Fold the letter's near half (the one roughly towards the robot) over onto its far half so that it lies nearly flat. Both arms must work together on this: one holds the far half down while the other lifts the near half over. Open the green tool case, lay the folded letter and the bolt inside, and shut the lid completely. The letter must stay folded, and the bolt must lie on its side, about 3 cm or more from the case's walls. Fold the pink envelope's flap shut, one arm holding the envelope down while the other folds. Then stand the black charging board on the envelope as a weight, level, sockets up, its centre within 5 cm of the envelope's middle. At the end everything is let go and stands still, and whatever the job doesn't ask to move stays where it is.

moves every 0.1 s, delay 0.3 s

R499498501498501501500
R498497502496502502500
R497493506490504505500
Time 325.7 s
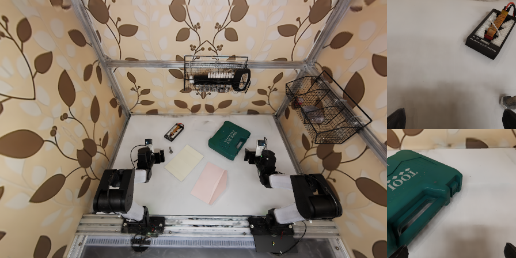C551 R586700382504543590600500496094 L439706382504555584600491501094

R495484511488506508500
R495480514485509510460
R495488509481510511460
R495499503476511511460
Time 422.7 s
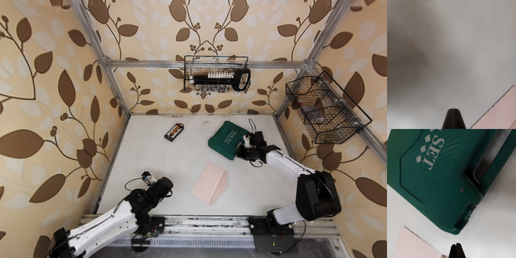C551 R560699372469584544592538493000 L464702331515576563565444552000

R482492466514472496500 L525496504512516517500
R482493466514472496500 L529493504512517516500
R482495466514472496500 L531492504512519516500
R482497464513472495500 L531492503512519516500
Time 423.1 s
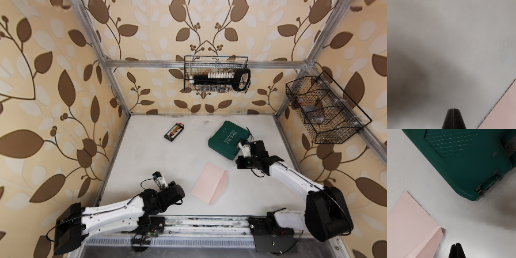C551 R556700360463582543593531522000 L472705329512575565582456536000

R483499464513472495500 L531494503512519517500
R483500463513472495500 L532493502512520517500
R485503463512473495500 L531494502512519517500
R486504465510475496500 L528494502511518515500
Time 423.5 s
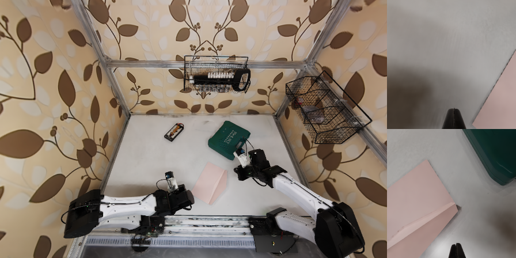C551 R552701348456580541585522549000 L481706328513572568594469515000

R489503473508481497500 L521494502509515513500
R491503477506484498500 L517495502508512511500
R492502481505487498500 L515495502508511510500
R493502483505488498500 L513496502507509510500
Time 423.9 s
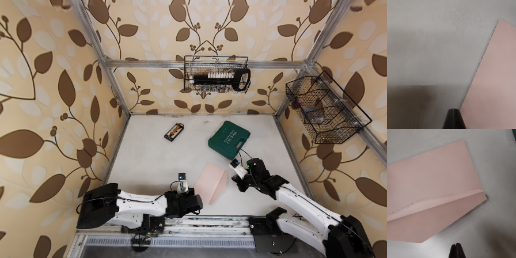C551 R548703337451579537570510571000 L491707327516570570598483495000

R494501485504490499500 L511496502506508508500
R496500488504492499500 L509496502506507507500
R497499491503495499500 L507496502505505506500
R497499492503495499500 L506497502505505506500
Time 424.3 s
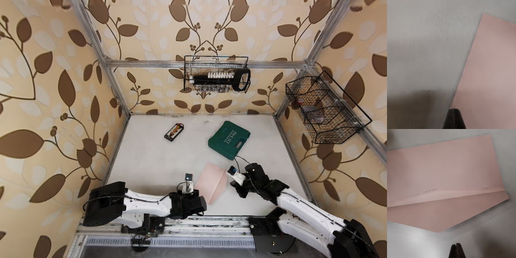C551 R546705331448579533559505580000 L495707327518568571598491484000

R498501492503495499500 L507497502505505506500
R499502491503495499500 L506497502505505506500
R499500493502496499500 L506497502505504505500
R498498496502498500500 L504496502505502504500
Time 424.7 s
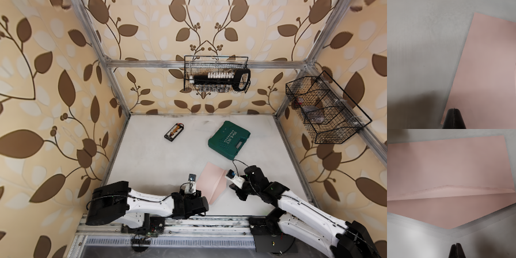C551 R545706328447578532554502584000 L498707326519568571598495479000

R499497498 L502496502504501503500
R499497499 L501497503504501503500
R499497500 L500497503504501503500
R499497499 L499497503503501503500
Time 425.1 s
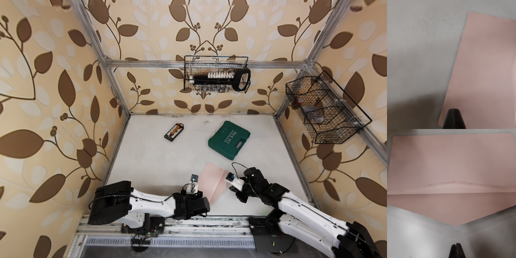C551 R545707326447579531550501586000 L499707326519568571597498475000

R499497499 L499498502503500502500
R500498499 L500498502
hold
hold
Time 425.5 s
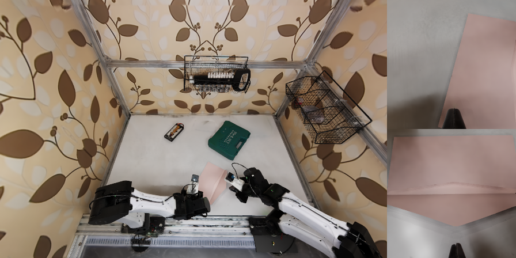C551 R544706326446578531550500587000 L499706327519567572597500474000

hold
hold
R500502501 L501504499
R500504501 L501507499
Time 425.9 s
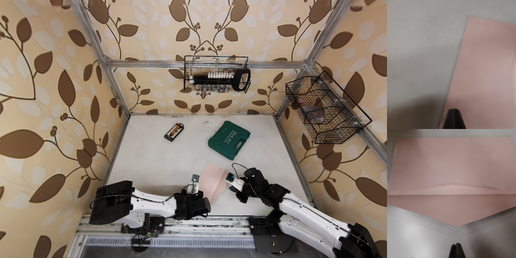C551 R544706326446578531550499587000 L499706327518565573597502475000

R500509502500499500500 L503516498
R500512504 L503522498499501499500
R498508505 L502520498
R496505505502498502500 L499520498
R494502506503498503500 L499518499
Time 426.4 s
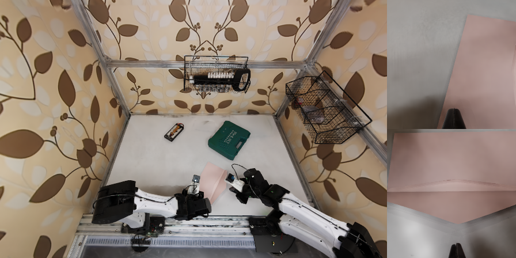C551 R545708325447579530550500587000 L500708327518565573597502474000

R494503505503498503500 L498520498
R495503504502498503500 L496518498
R495502504502498503500 L497516498
R494502504502498503500 L497514498
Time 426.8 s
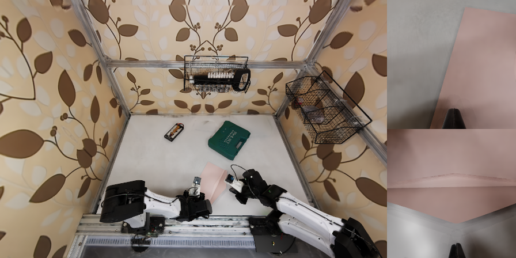C551 R546711325448580530551501586000 L501713327519565574597501474000

R494504503502497503500 L496515498
R494503503502497503500 L494514498
R494502503502497503500 L494513498
R494500504503498503500 L494512498
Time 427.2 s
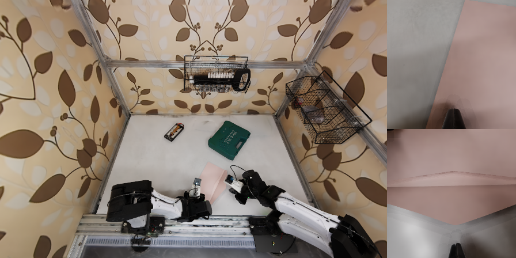C551 R546714326448580530551501586000 L502716327519565574597501474000

R494499504503498503500 L494510498
R495498503502498502500 L494509498
R495497503502498502500 L492509497
R496497502502498502500 L492509497
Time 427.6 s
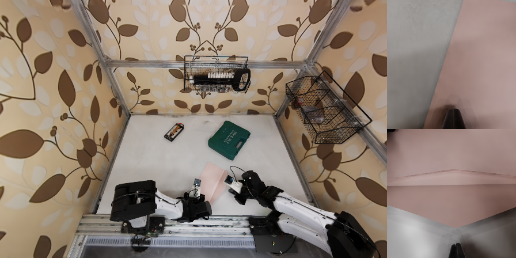C551 R545715326448580530550500586000 L502718327520565574597500474000

R496497502502498502500 L492509497498501503500
R496498502 L492509497498501503500
R497499500 L492509497498501503500
R498499499 L492509497498501503500
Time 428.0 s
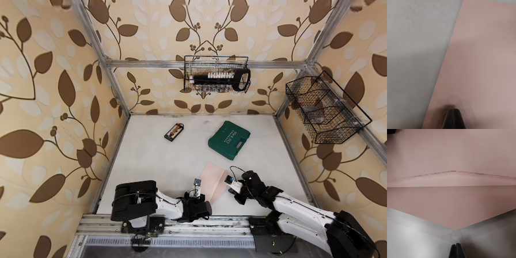C551 R545715326447579531550500586000 L503718327520564574597499474000

L492508497498501504500
R497499501 L492508497497501504500
R495499502 L492508497497501505500
R490499506 L492508497497501505500
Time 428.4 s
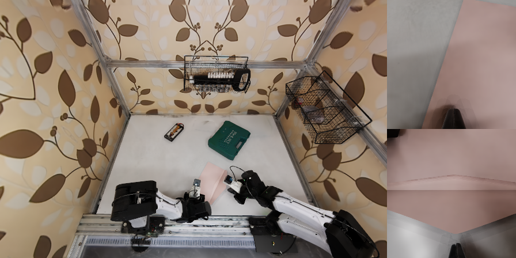C551 R544715327446578531549500587000 L503718327521563575597498474000

R485497510 L494508496497501504500
R480491514 L494508496497501504500
R477483520502503502500 L494508496497501504500
R476476523504504502500 L493508497497501504500
